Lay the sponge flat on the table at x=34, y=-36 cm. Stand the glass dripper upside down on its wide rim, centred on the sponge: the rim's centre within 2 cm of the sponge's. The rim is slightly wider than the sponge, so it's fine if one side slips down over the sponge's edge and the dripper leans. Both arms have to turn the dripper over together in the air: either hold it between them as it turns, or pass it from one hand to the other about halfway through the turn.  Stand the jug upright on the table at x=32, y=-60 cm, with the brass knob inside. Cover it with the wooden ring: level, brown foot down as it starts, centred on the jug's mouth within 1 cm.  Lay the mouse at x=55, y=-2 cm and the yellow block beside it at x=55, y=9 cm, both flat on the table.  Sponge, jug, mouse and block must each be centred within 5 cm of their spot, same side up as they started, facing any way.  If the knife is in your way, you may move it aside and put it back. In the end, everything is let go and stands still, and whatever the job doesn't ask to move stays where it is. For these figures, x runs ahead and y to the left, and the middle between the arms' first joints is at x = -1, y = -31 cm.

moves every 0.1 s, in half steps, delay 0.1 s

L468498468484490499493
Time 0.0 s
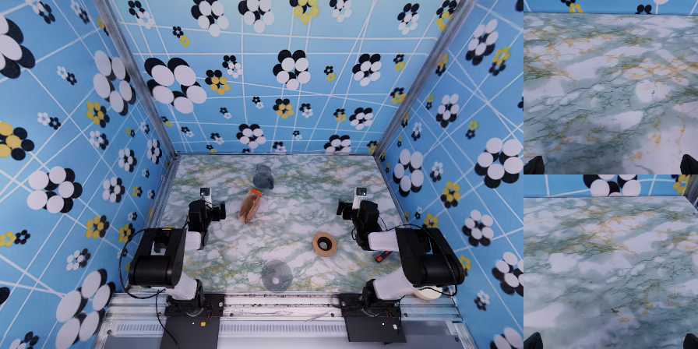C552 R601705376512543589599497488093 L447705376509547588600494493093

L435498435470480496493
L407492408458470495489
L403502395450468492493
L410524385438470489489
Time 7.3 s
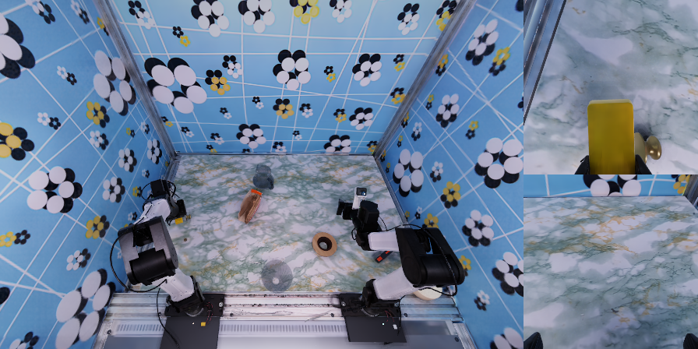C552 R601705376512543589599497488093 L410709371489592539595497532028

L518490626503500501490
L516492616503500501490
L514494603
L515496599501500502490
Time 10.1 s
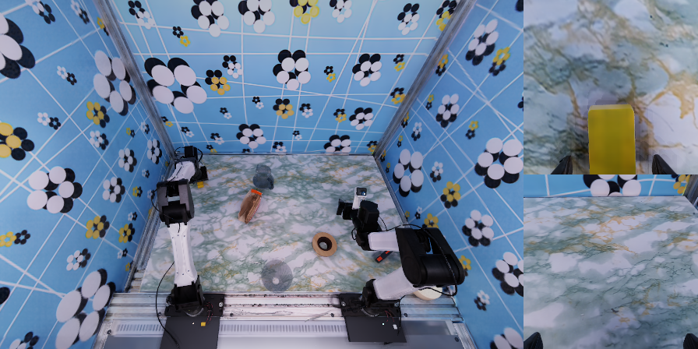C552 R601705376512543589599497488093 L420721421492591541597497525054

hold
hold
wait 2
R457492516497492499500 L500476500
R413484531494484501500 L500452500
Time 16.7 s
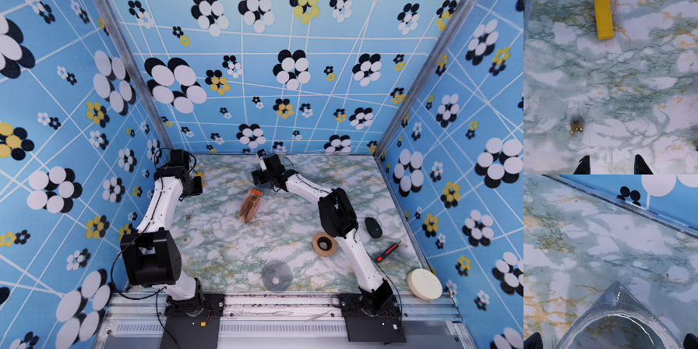C552 R501705420463563569588500547093 L432680374494591541599499517030

hold
hold
R500500500500500500467
R500500500500500500467
R499500498500500500482
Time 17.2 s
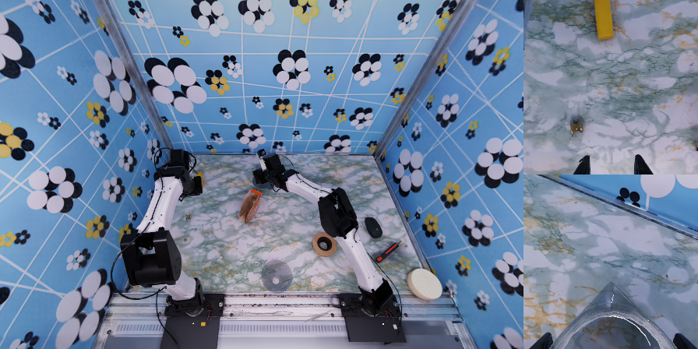C552 R501705420463562569588501547078 L432680374494591541599499517030

R499500498500500500483
R500500500500500500483
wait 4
R504476494
R506452489500498500490
R523448468500492500490
R537446446500486500490
R553446423502480499490
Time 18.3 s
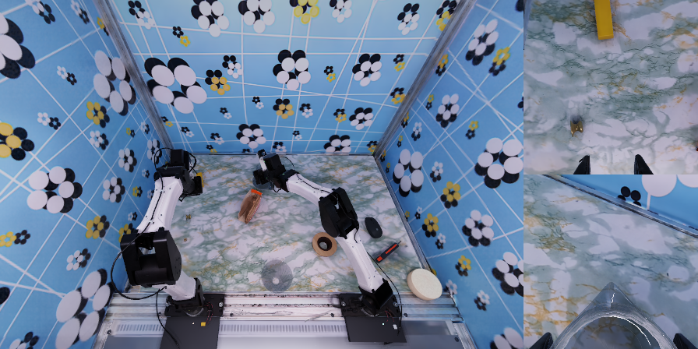C552 R503705416462564567587501549078 L432680374494591541599499517030

R556446421505476502490
R549452429511476504490
R540456438511476506490
R521468460513480505490
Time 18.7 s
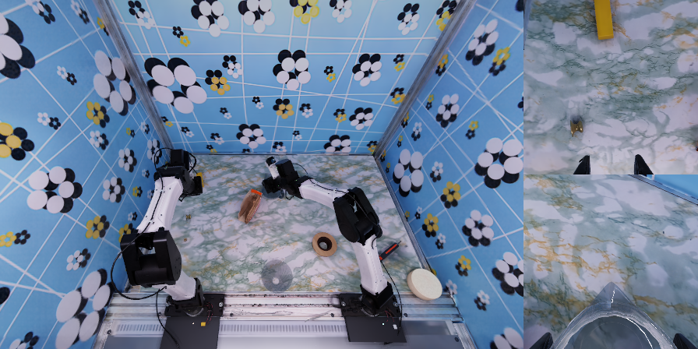C552 R513705403457567561583502556078 L432680374494591541599499517030

R508478474511484506490
R499484489511490504490
R498490492508492503490
R500494491503494503490
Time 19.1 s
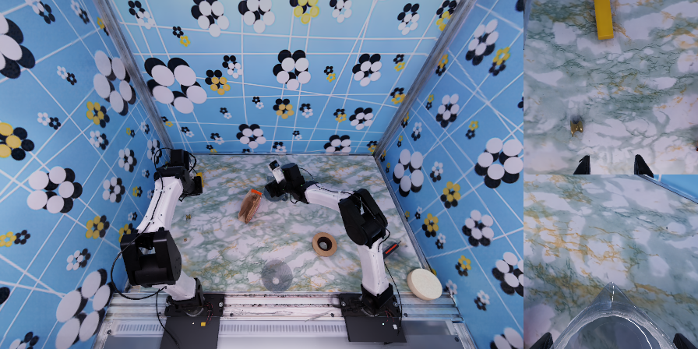C552 R514705402453563562580501560078 L432680374494591541599499517030

R502498490
R502500490
R504500489
R504500489
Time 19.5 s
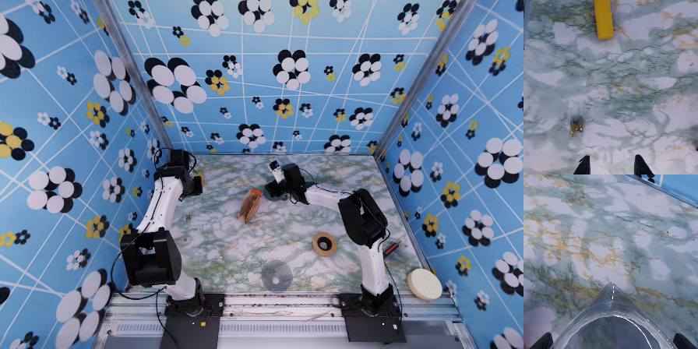C552 R514705402452562562580501561078 L432680374494591541599499517030

R504500489
R504500489499496498515
R504500489500496500515
R504500489499498498513
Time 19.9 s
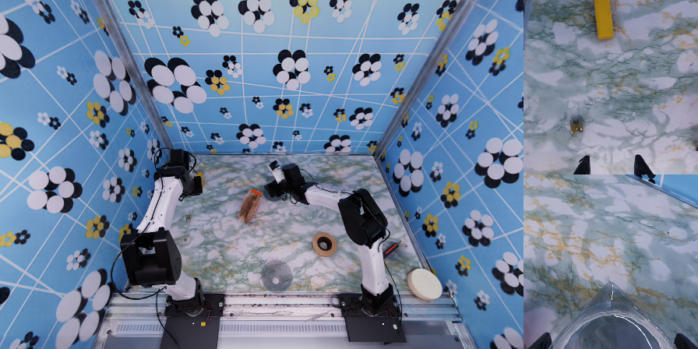C552 R514706401451563561579502561092 L432680374494591541599499517030

R503490497
R501480502
R501480502
R501480502
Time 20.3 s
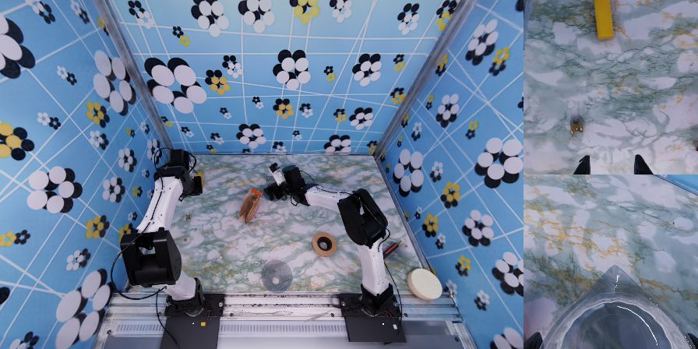C552 R514707400452563560579501562092 L432680374494591541599499517030

R501484502
R501494502
hold
hold
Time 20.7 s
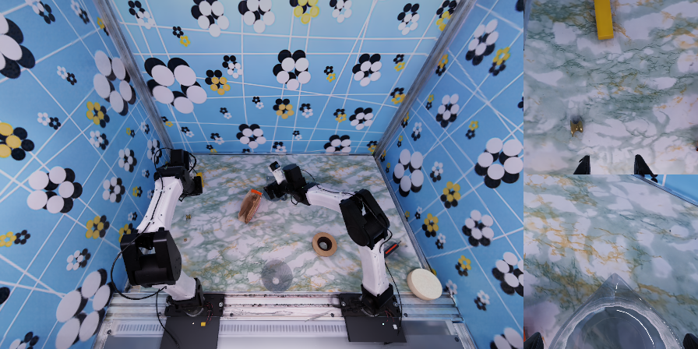C552 R514705400451562561579501562092 L432680374494591541599499517030

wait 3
R505474498 L482538489485492505500
R510446493 L461576478469486510500
R523422487500504500495 L447610467456480514489
R534402487501506502495 L439632458447476518489
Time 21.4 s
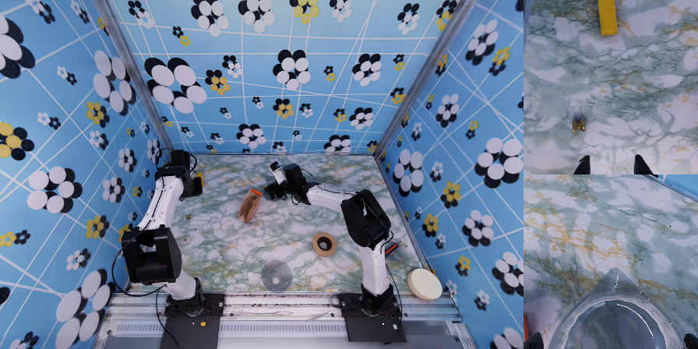C552 R515701399452564560579501562091 L430686374491594533598503519025

R575422472493516499500 L439622453449474519494
R613456459485524496500 L444608449455476516500
R643492443474532492500 L454582453463480515500
R655516436466534489500 L462566456470482512500
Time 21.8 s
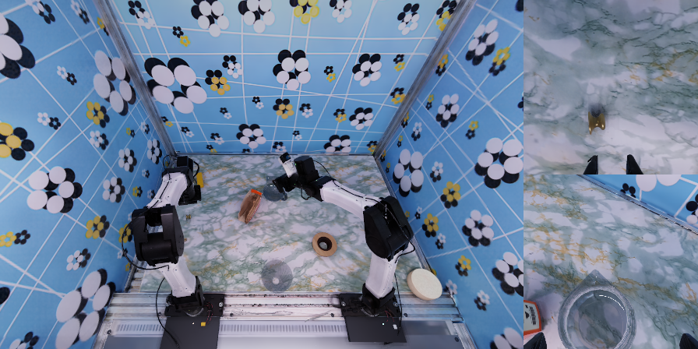C552 R530686395457563564584502554088 L422701371482597513595514526019

R654522432466536489500 L474548462476486509500
R652520428465536490500 L480538465480490505500
R653518426465536490492 L485530467482492504500
R653516426465536490492 L488526468484492503500
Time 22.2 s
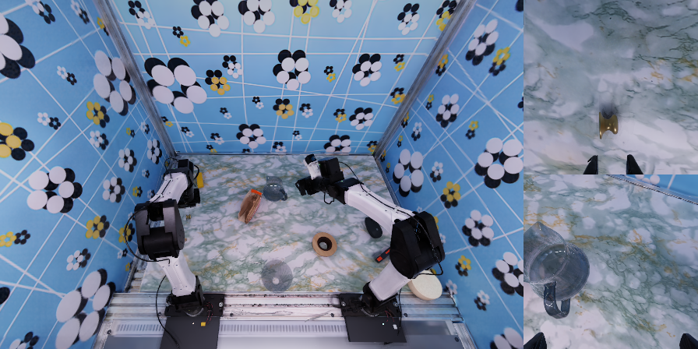C552 R555684386472572563593504537084 L420704369479597508594518528019

R651520422465534490500 L490526469486492502500
R650524418462534489500 L491524471486494502500
R649526416460532490500 L491524471486494502500
R646524416460532490500 L493522475487494501500
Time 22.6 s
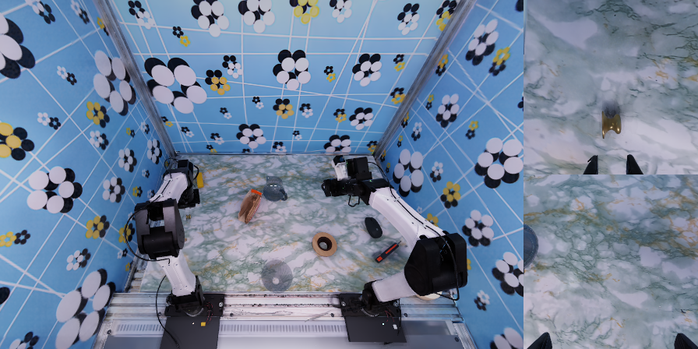C552 R580681378487580559599504516081 L419705368478597506594519529019

R627522422463526491500 L495518480489496501500
R604516430466520493500 L499508487
R573510447473512495500 L499502494
R550506460479508497500
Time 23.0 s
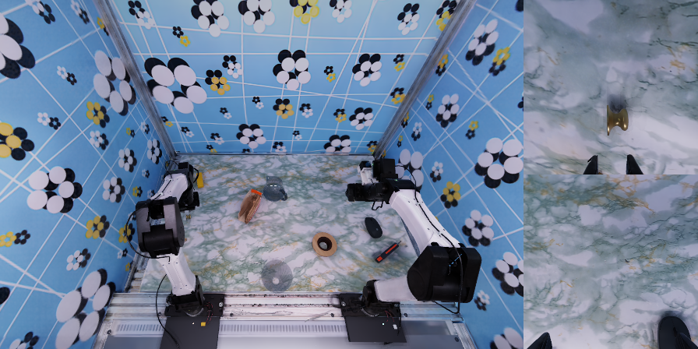C552 R601682368499588548600501500081 L419707366478597501593521530019

R526508470484504499500
R514506478488502499500
R506506484491500500500
R504504489493500499500
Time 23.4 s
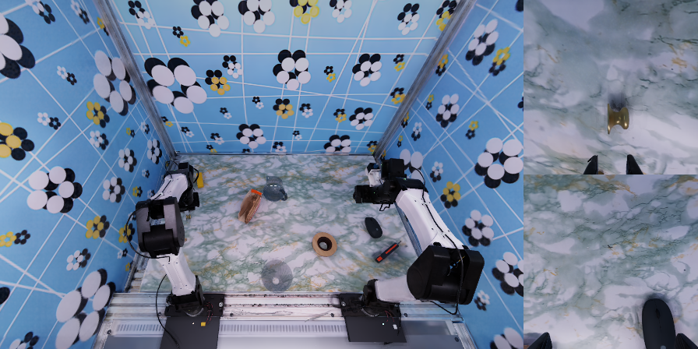C552 R605682366501589545600500498081 L419708366478597500593521530019

R502506490493500499500
R501506493493500499500
R501504493494500501500
R499504494
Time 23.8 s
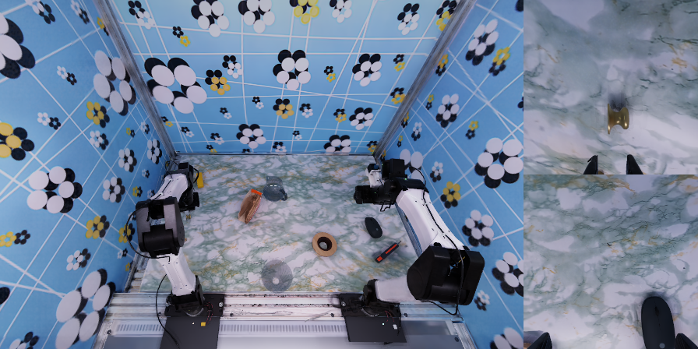C552 R605682365501590544600500498081 L419708366478597500593521530019

R500506496
R501508497
R501506497
R500506500
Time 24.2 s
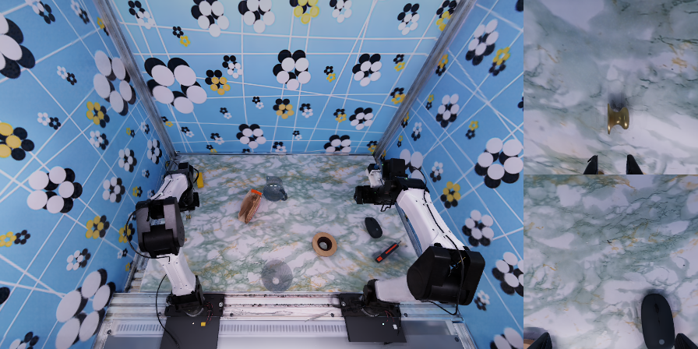C552 R605682364501590543600500498081 L419708366478597500593521530019

R501506502
R501506502
R501506502
R501504502
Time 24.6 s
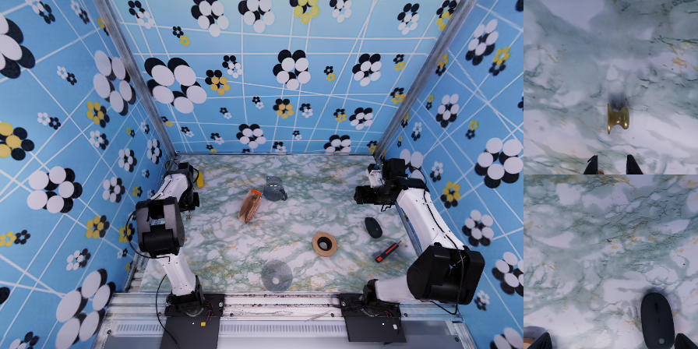C552 R605682364501591542600500498081 L419708366478597500593521530019

hold
hold
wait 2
L495514498
L489528496
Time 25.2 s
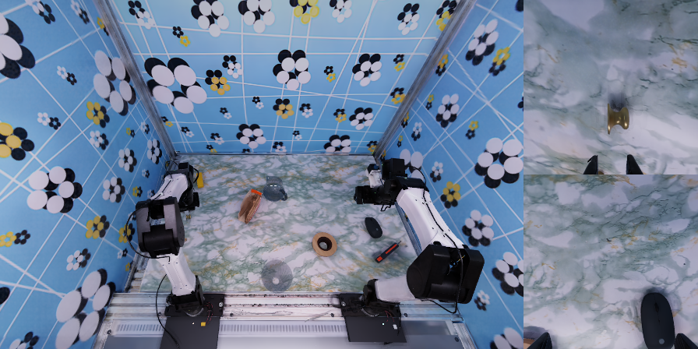C552 R605682364501591542600500498081 L419708365478597500593521530019

L486536498
L488532508
L492528517
L493528519503504501500
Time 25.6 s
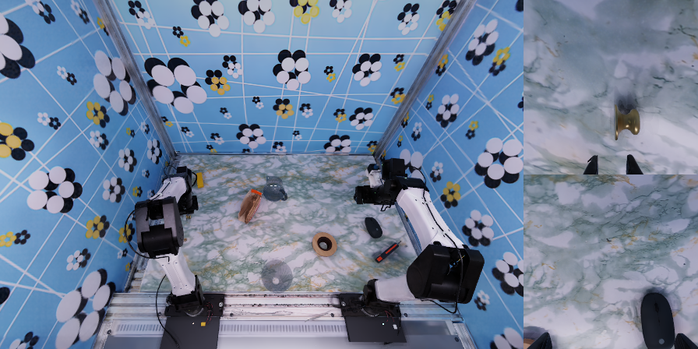C552 R605682364501591542600500498081 L417711364478597500592521532019

L496526515
L496522511
L499516507
L498512505
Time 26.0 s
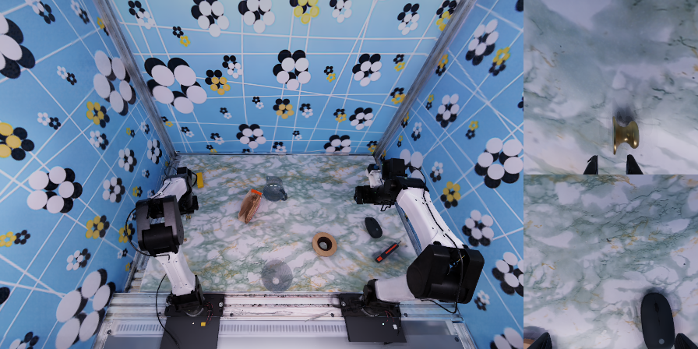C552 R605682364501591542600500498081 L416713365477597500593521531019

L500512504
L498512505
L499512503
L499508503
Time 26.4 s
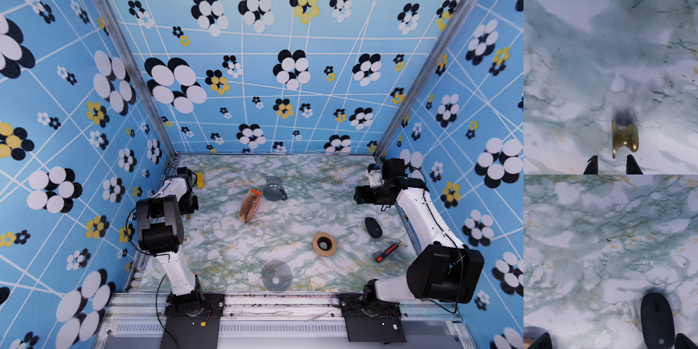C552 R605682364501591542600500498081 L416714365477597500593521530019

hold
hold
hold
hold
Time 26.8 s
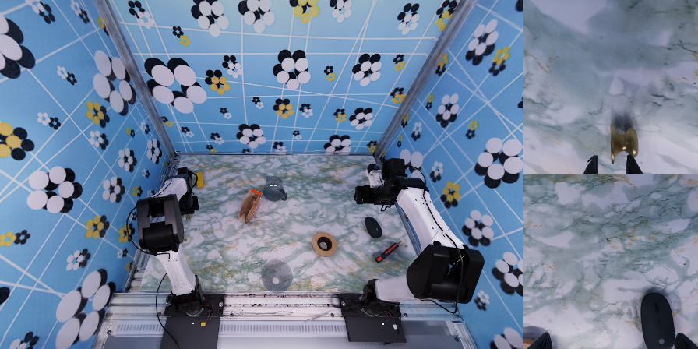C552 R605682364501591542600500498081 L416715365477597500593521530019

L498504501500500500495
L498510501501500502495
L496512502
L498512501
L498506501
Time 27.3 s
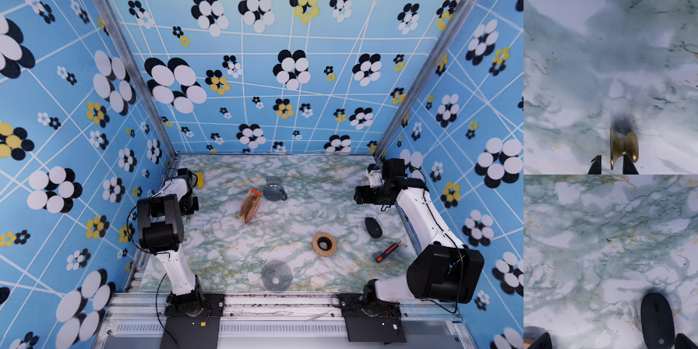C552 R605682364501591542600500498081 L416716366477597501593521530014

hold
hold
hold
L499502498498500501495
L499502498498500501495
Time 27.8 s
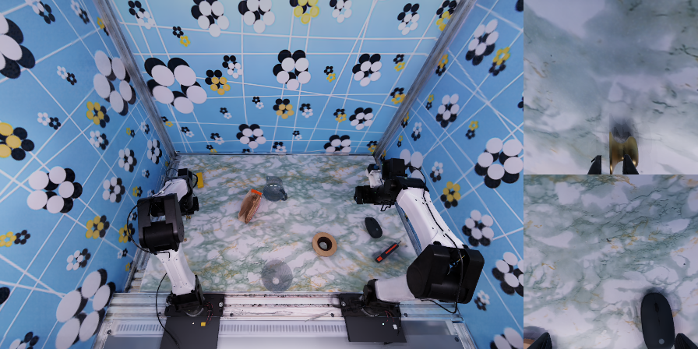C552 R605682364501591542600500498081 L416717366477597501593522530012

L499500498500500500495
L500500500500500500495
L500500500500500500495
hold
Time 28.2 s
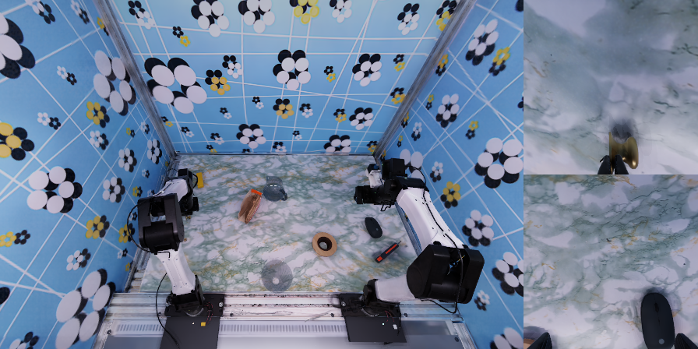C552 R605682364501591542600500498081 L416717366477597501593522530003

L500496500
L502494499
L502486499
L502478499
L502456499
L502432499
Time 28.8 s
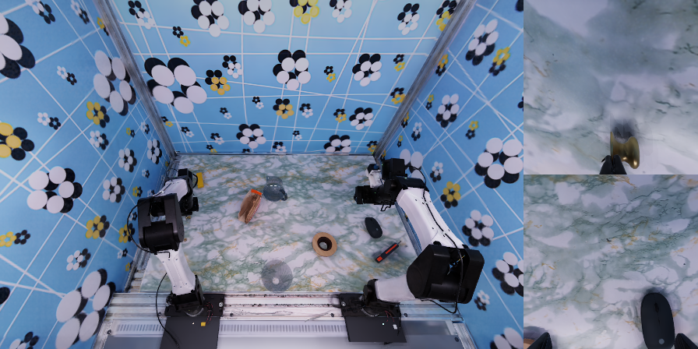C552 R605682364501591542600500498081 L416716365477597499593523530001

L500436504
L501446506
L501460502
L501466502
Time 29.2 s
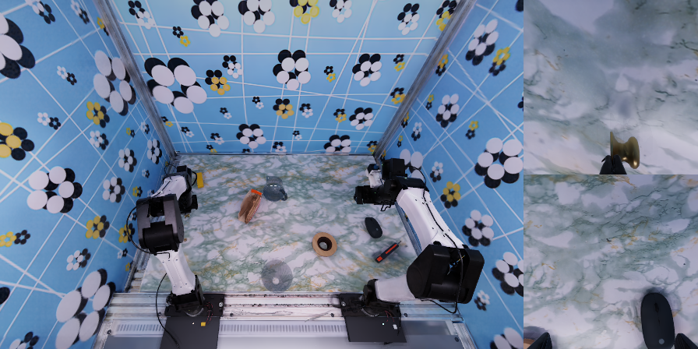C552 R605682364501591542600500498081 L416713365477597497593523529001

L501466506506500499500
L502466508506500499500
L500470509507500501500
L501480506
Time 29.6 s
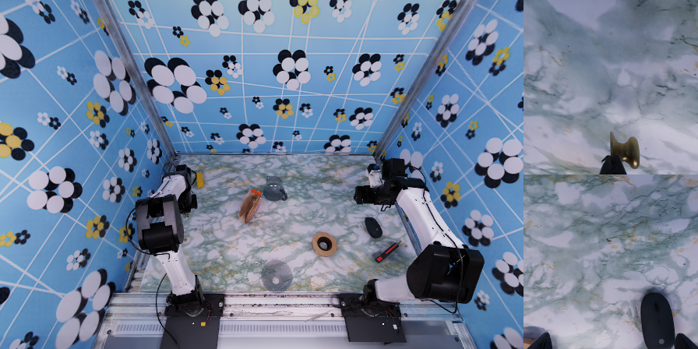C552 R605682364501591542600500498081 L416709365477597499593523530002

L503492501
hold
hold
hold
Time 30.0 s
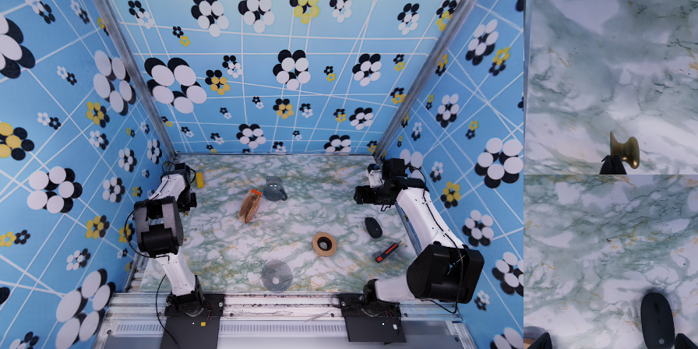C552 R605682364501591542600500498081 L416708365476597500593523530002

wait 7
L523476507505504496500
L548452513506508493500
L567428518508512490500
L580414516509512487500
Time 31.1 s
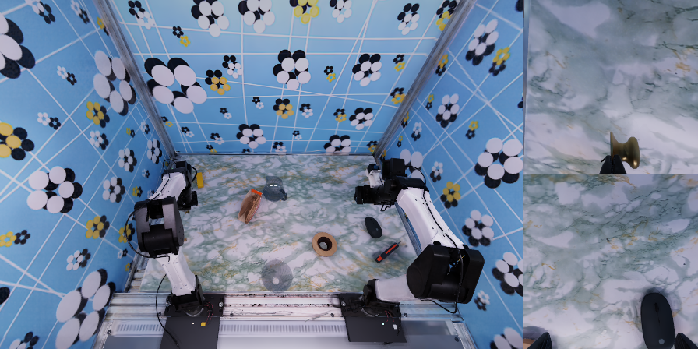C552 R605682364501591542600500498081 L420703368478598503594520526002

L578414508509510485500
L575422501504508485500
L576434498502508486500
L579440499502508486500
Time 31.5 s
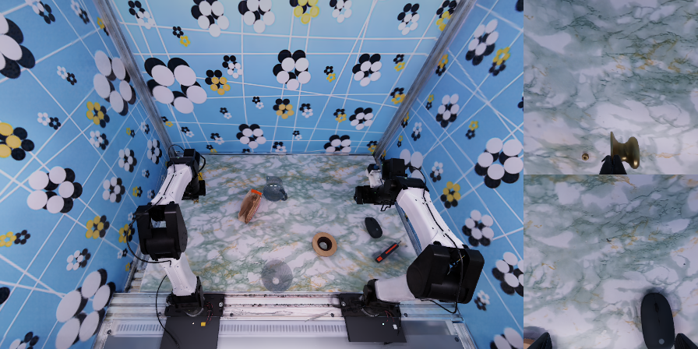C552 R605682364501591542600500498081 L432690373485598511597513519002

L584446501502508486500
L586450505502506486500
L589460508502506486500
L592472509502506486500
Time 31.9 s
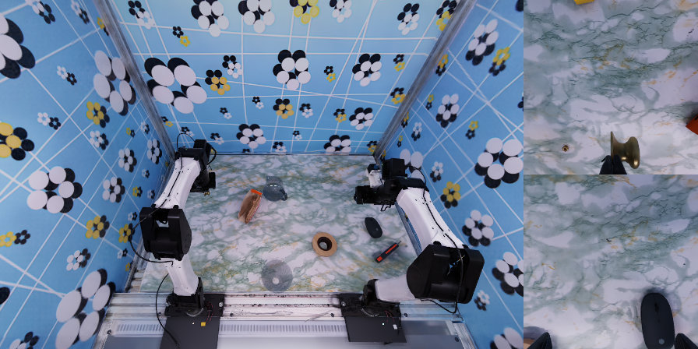C552 R605682364501591542600500498081 L446679375491598518599506513002

L598490512500508487500
L602502517499508487500
L605510522500508487500
L607514526500508487500
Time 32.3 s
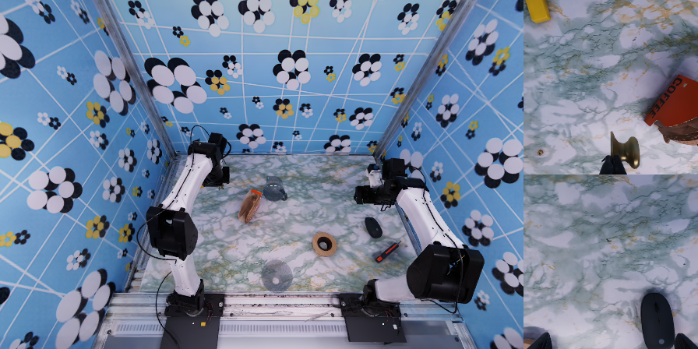C552 R605682364501591542600500498081 L462675378499598522600500505002

L613514530502508486500
L620514535504508485500
L629518538506508484500
L635522540508510483500
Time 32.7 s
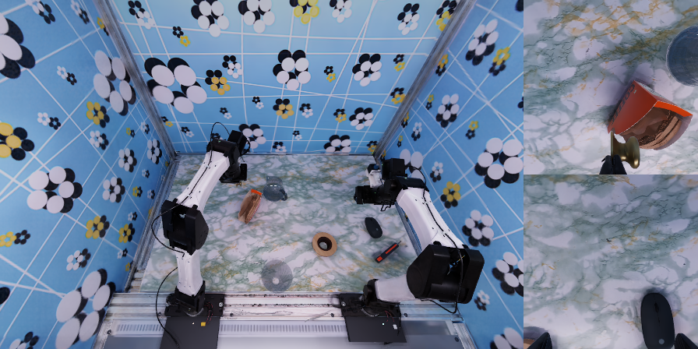C552 R605682364501591542600500498081 L481674382506597525600495497002

L627524541508510483500
L616526542508508483500
L594530538509506485500
L581532533507504486500
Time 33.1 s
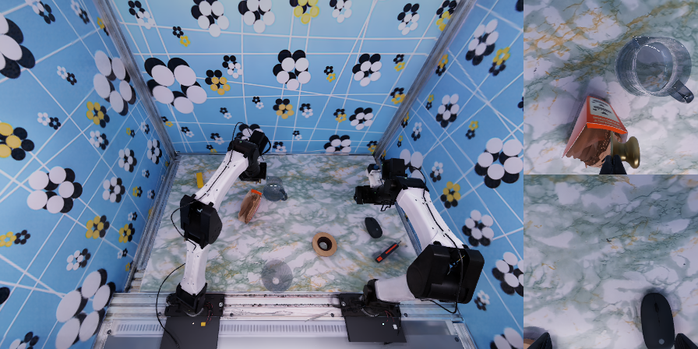C552 R605682364501591542600500498081 L499677386514595528599489489002

L569540530508504488500
L565544532508504488500
L553542529506504489500
L543544522505502491500
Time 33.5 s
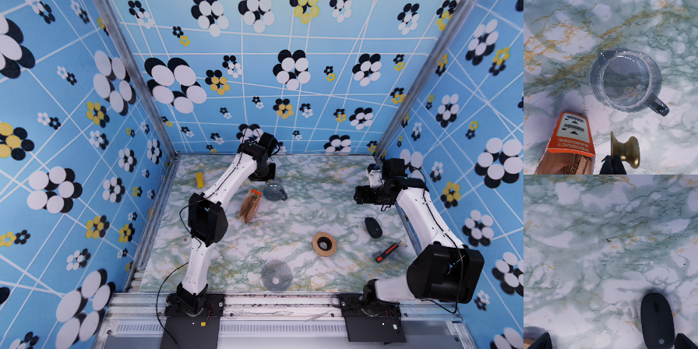C552 R605682364501591542600500498081 L507679389519593531598485485002

L530542517501502493500
L525538515
L521532512
L518530511
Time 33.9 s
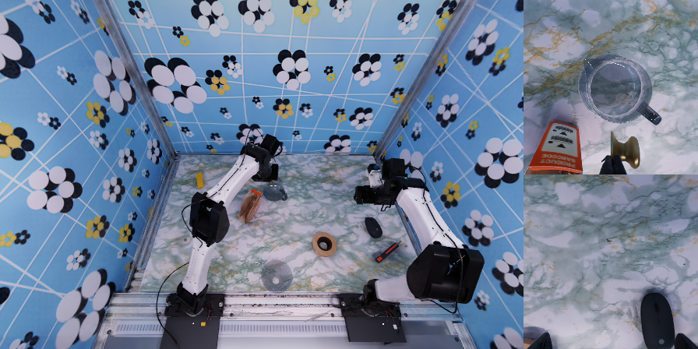C552 R605682364501591542600500498081 L509681390521593532597483485002

L515530509
L514530507
L514530507
L514530507
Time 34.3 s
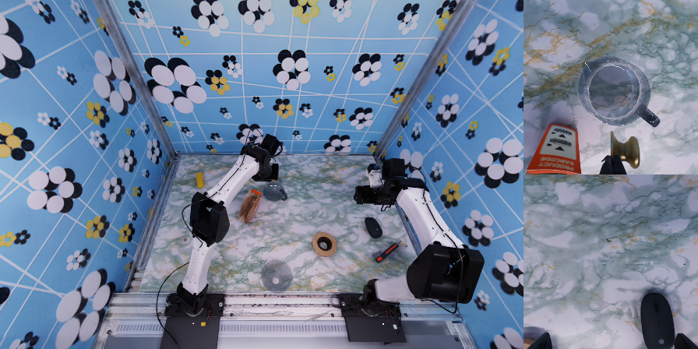C552 R605682364501591542600500498081 L510682390521592532597483484002

L511528506
L508518503
L505506502
L503496501502500499506
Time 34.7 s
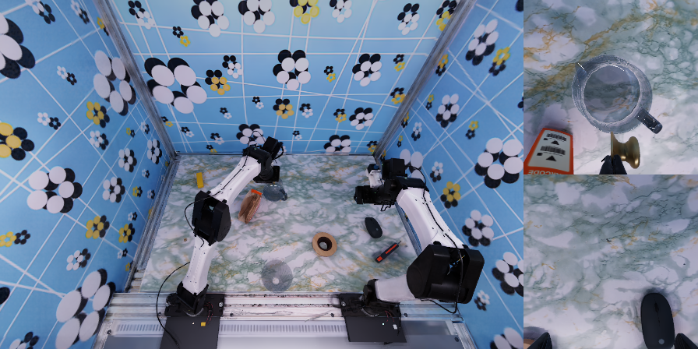C552 R605682364501591542600500498081 L511686391522593531597482485002

L500496500
hold
hold
L497496499
L497496499
hold
L497496499
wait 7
L507512521498498501500
L516528543
